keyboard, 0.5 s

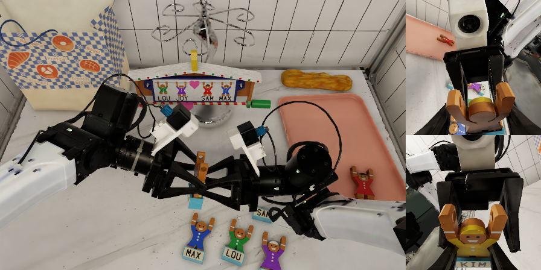R 6 498 228, -100 -6 -7, -9 53 84, 39. L -5 489 238, 92 35 -17, 1 -46 -89, 64. Camera 714, 1 83 56, 100 -1 0

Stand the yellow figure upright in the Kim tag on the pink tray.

R> a1 f1 s1 x39 L> a23 r21 w3
